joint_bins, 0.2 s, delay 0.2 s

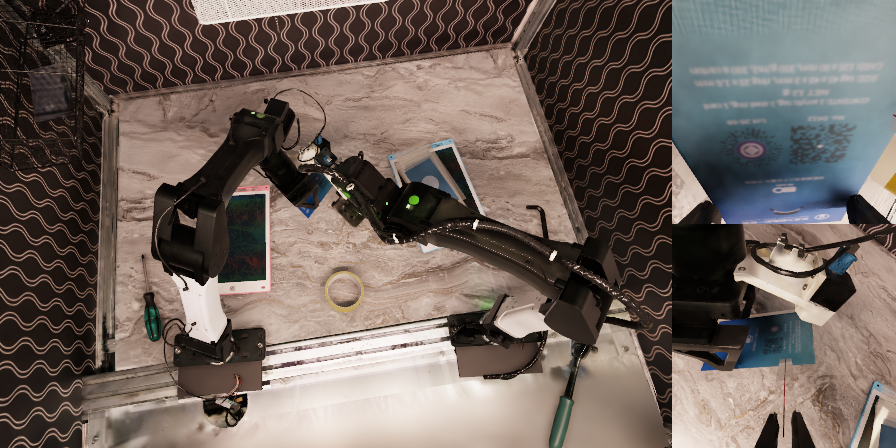R joints 54 91 73 -33 15 2, 288 9 184, 57 34 -75, 66 -73 18, 10. L joints -22 118 92 -69 27 32, 318 97 81, -24 -38 -89, -74 -53 42, 75. Camera -25 36 918, 31 -1 -95, -7 -100 -2

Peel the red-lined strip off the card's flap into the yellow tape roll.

144 124 128 113 131 148 11 128 128 128 128 128 128 179
